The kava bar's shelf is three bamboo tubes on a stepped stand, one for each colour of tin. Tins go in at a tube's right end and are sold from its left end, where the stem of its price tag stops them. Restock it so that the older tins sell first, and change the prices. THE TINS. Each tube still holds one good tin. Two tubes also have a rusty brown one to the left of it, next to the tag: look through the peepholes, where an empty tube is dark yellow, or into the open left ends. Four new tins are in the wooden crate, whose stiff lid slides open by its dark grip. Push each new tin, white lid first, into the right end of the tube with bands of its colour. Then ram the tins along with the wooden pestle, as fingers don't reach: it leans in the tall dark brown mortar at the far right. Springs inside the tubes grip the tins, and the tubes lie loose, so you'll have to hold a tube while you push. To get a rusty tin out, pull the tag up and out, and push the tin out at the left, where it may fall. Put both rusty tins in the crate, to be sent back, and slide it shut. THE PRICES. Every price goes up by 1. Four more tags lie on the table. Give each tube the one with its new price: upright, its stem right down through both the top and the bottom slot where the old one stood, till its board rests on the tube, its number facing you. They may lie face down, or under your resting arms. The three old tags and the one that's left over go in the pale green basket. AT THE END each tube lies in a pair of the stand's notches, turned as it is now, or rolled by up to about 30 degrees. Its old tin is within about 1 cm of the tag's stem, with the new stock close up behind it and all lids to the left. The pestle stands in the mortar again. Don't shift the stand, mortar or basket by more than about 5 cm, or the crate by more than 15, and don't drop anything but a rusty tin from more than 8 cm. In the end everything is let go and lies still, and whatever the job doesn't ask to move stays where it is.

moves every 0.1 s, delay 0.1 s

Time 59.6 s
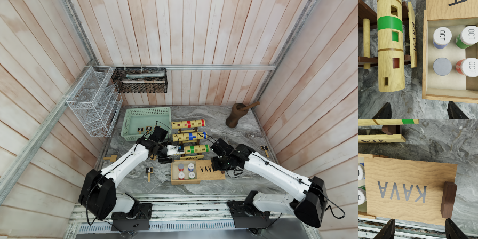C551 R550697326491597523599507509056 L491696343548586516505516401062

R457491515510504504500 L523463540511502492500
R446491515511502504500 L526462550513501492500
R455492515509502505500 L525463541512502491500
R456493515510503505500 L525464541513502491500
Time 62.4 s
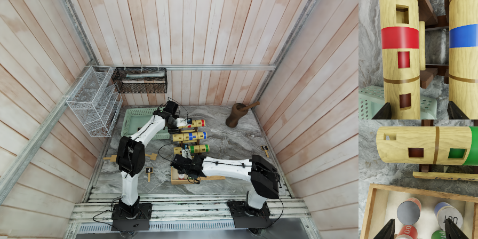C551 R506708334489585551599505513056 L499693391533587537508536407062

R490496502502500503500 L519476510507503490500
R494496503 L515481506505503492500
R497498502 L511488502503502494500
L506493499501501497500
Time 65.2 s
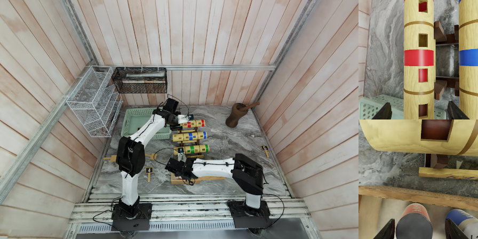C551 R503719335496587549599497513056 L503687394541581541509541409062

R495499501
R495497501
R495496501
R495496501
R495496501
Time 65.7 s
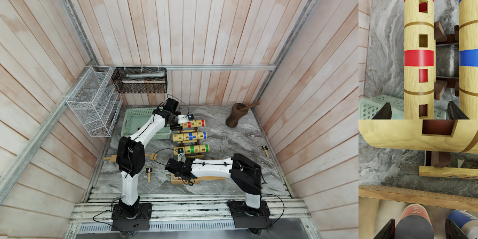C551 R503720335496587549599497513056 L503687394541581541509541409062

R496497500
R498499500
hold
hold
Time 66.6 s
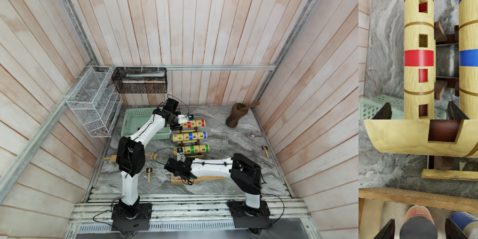C551 R502720335496587549599497513056 L503687394541581541509541409062

R499500499500500500466
R499500499500500500483
R500500499500500500490
R500500499500500500490
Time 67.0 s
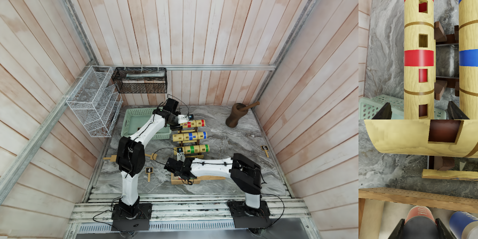C551 R502719335496587549599497513034 L503687394541581541509541409062

R500500499500500500490
R501485500502500504490 L505509504
R502470501503500508490 L511518508
R503468501503500508490 L512519509
R505456500505500511490 L513526512
R507452500505500512490 L511533515
R508462499504500510490 L509534515498499502500
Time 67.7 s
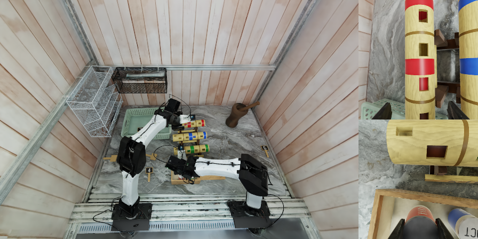C551 R502711336489585552599505513034 L507687394543580542508543410062

R518465498502501508490 L509534514498499502500
R528469496500502507490 L509531514
R536470494498502506490 L510530514
R540473503496504511490 L507527511
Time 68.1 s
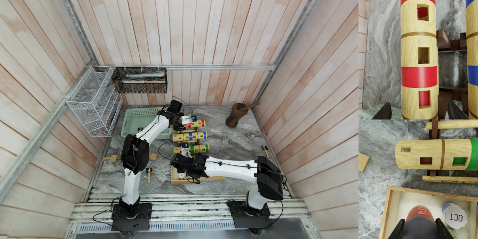C551 R505700334482583553598513513034 L509692397542581542508543410062

R542479513494507516490 L505524508
R536489515494506514490 L503520506
R530490516494505517490 L502519506
R525487517495504520490 L502520506
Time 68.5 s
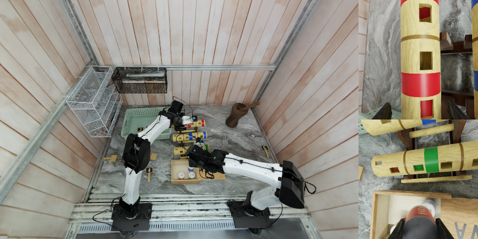C551 R519695337478584550597524503034 L510694398542580542508543410062

R520487513496502518490 L501518504
R522484517497502520490 L500512502
R521484520497502522490 L500504501
R517488516497501519490
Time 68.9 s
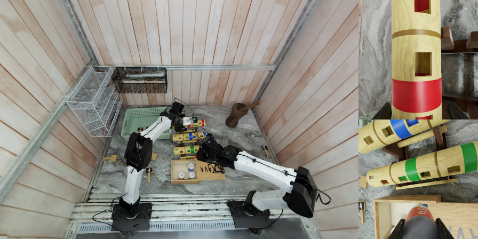C551 R529693342469583546592539492034 L510699399541582541508541409062

R518487520498501520490
R516486521498500522490
R513487519499499519490
R514486522499500520490
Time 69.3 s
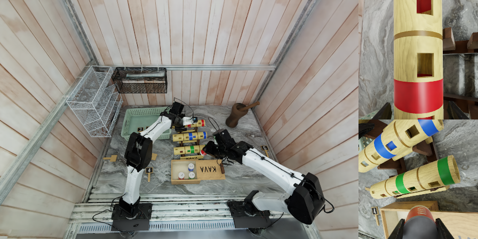C551 R539692349460581543583552479034 L510699400541581541509542409062

R512485524500499522490
R510487522501499520490
R512489527500500520490
R511490529500499521490
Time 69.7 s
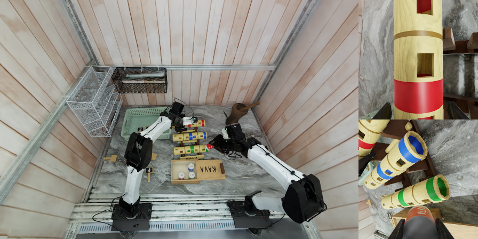C551 R547691357450576542571563470034 L510699400541581541509542409062

R509489527500499519490
R512484532502501520490
R511477536504501522490
R508476533505500520490
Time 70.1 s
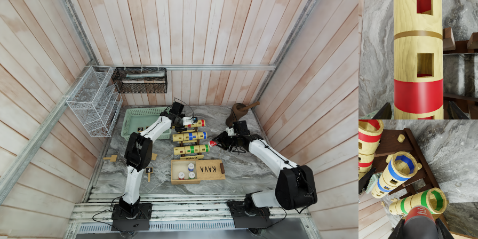C551 R553694364441571538558570459034 L510699400541581541509542409062

R513479536503502520490
R513480536502502522490
R509480531503501519490
R510483534502503521490
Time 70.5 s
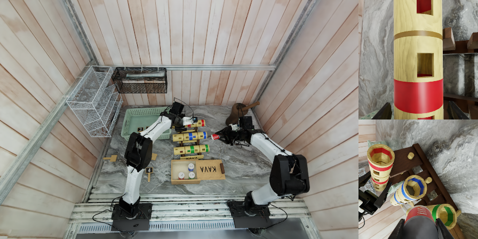C551 R559693374433562540543577452034 L510699400541581541509542409062

R509483536501504523490
R506483530502502519490
R503486532502503519490
R498486531503503519490
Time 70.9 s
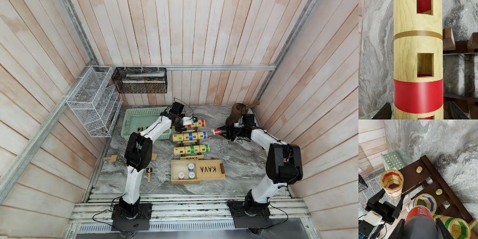C551 R563695383426553541525579444034 L510699400541581541509542409062

R497487532503503518490
R495488528503502516490
R493485524505502514490
R493483521506501512490
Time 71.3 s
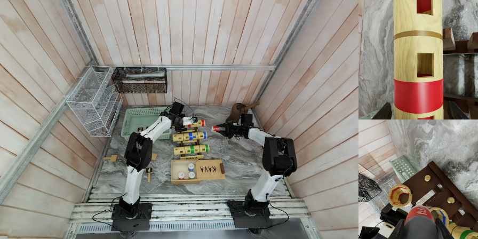C551 R562698391422545543510578438034 L510699400541581541509542409062

R494484518507500511490
R493486515507499509490
R492486513507498508490
R492485511507498507490
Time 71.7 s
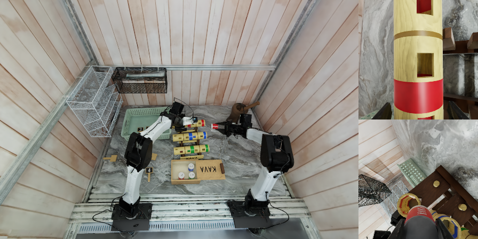C551 R562699396421540546501577436034 L510699400541581541509542409062

R492485511507498507490
R493485511507498506490
R495485508508498505490
R496484506508497504490
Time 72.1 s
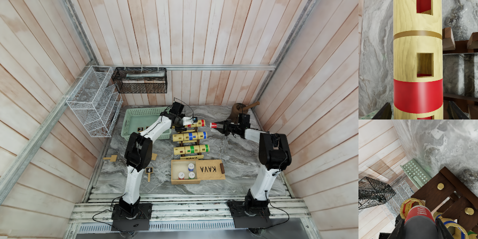C551 R560700398420537547497576435034 L510699400541581541509542409062

R497483504509497503490
R497485502508496502490
R497485502508496502490
R497486501508496502490
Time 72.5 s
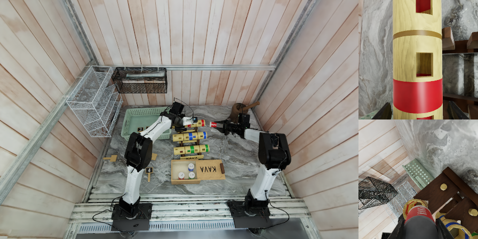C551 R560699399420535548495576435034 L510699399541582541509541409062

R498488502507497501490
R498491501506498500490
R500494501504499500490
R500496500
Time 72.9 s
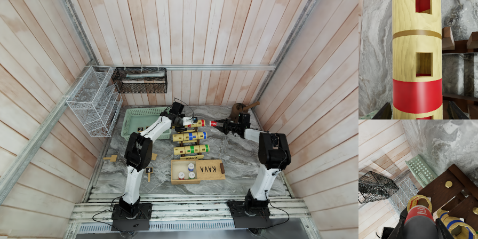C551 R559696399418532547495579439034 L510699399541582541509541409062

R500498500
hold
hold
hold
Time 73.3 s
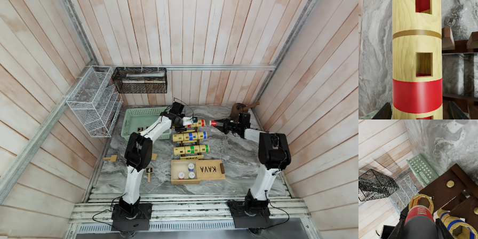C551 R559696400417531547496580441034 L510699399541582541509541409062

R496501503500498499490 L499499501499500499472
R492503505499496499490 L498499501499500498472
R490504506499494499490 L499498502499500498485
R491510503497495500490 L500499500499501498490
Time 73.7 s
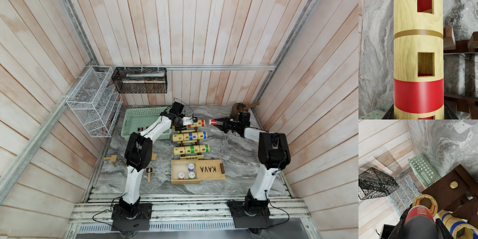C551 R558694401417530547498582443034 L510699400541581541509542410046

R492514499495494500490 L500499500499501498490
R492514498494494500490 L500499500499501498490
R491511499495494500490
R490510498495493500490
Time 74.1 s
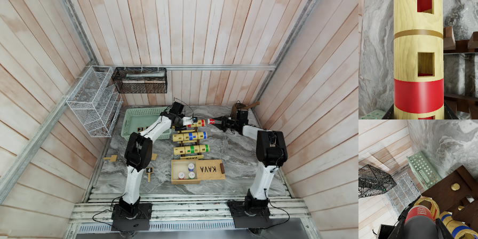C551 R556695403415530543501583444034 L510699400541581541509542409046

R490511497495492500490
R492511496495494500490
R495512494494496501490
R496511493494498501490
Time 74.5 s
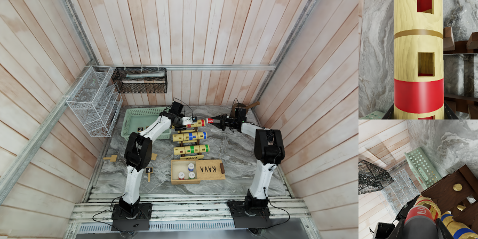C551 R554695404413530538505583445034 L510699400542581540509541409046

R497511495494498501490
R498511495494499501490
R498511495494499500490
R498509496495499500490
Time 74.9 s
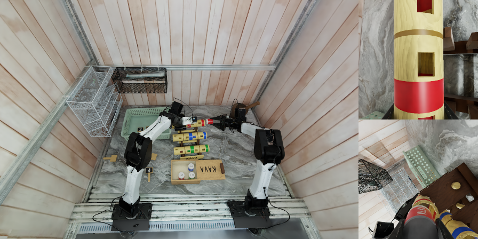C551 R553696403412531536505582443034 L510698400543581540509541409046

R498506497497499500490
R499502499
hold
R501498501
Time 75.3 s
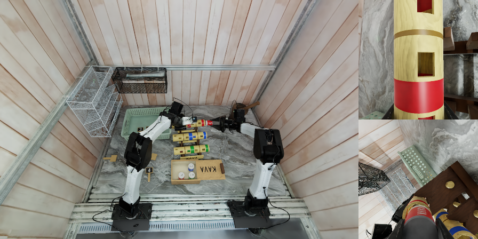C551 R553698402412532534505580440034 L510698400543581540509541409046

R501498501
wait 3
R500497501
R498496501
R496496500501500500490
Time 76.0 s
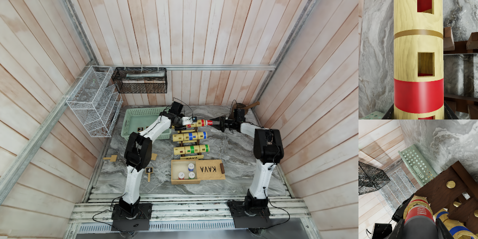C551 R553697403412532534506580441034 L510698400543581540509541409046

R494497500
R492497499501499500490
R492497500
R490498501501498500490
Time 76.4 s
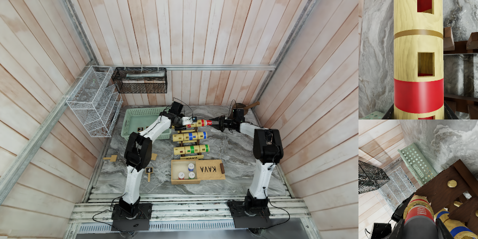C551 R551697402411532533506580441034 L510698400543581540509541409046

R489498501
R491498502
R491500501501498500490
R491500501
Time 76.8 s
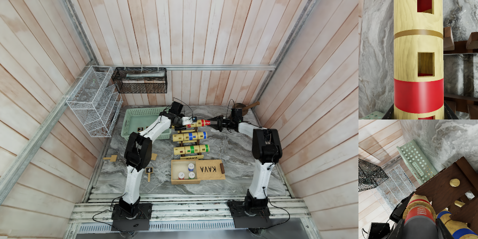C551 R548697402410531531508581442034 L510698400543581540509541409046

R490500501501498500490
R489500500
R491499501501498500490
R493499501
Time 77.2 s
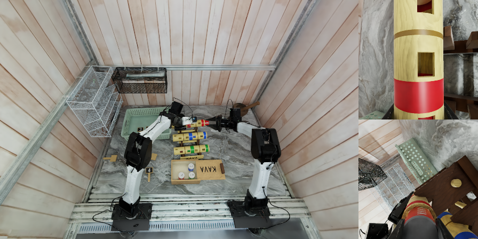C551 R547697402410531530509581442034 L510699400542581540509540409046

R493499501
R494499500
R494499500 L502499500
R494499500 L502499500
R494499500
R495499500
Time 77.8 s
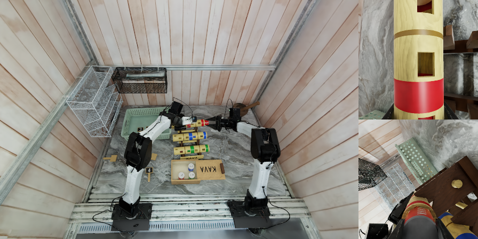C551 R546697403410531530509581442034 L510699400542581540509540409046

R496499500
hold
R502499501
R502498501
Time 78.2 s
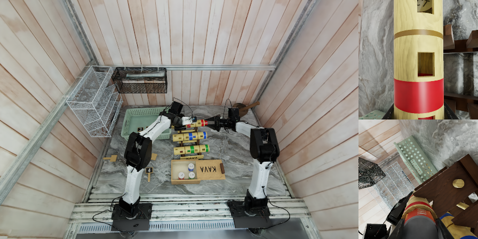C551 R544697402409531529510581442034 L510699400542581540509540409046

R502498501
R502499501
R502499501
R502499501
R502499501
R502499501
R502499501
R502499500500501500524 L500499501500500499518
R502499500500501500524 L500499501500500499518
R502500500499501500516 L501499500500500499513
R502502498 L500500499
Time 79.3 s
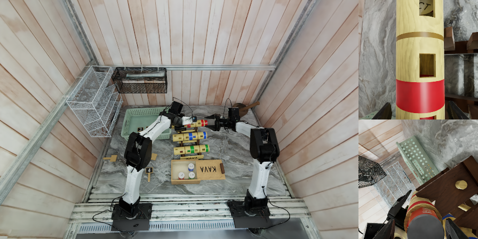C551 R544696403409530530510583445057 L510698400543581540509541409062

R502502498
R502502498
R516502499 L493490493501499500500
R530502501 L487479487502499499500
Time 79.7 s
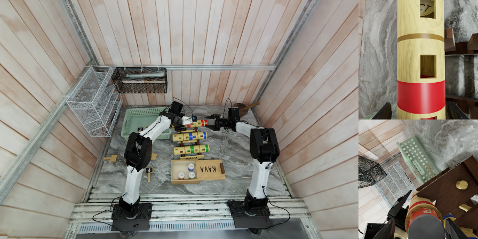C551 R544696403409531529509582444057 L510698400543581540509541409062

R539496492 L483471480503497499500
R542491485 L480460478504496498500
R531490477 L481458482505495497500
R518482466502498500500 L485471476500491498500
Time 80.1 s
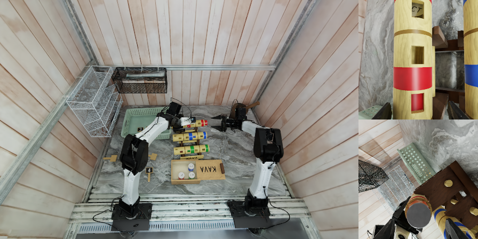C551 R557697402411532532508580441057 L508692395544579542510542410062

R512478457 L488487470495487499500
R508479454 L490497466491485500500
R502479456 L492499464490483500500
R497482456 L493497463490482500500
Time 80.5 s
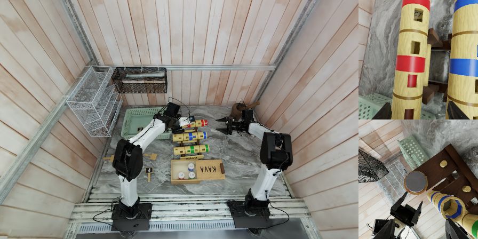C551 R561690391410531532508582443057 L506688388542580544520539410062

R492485455498499501500 L491496464491481500500
R489484455 L489497464490481500500
R486483457 L488499463490480500500
R484484459 L487500464490480501500
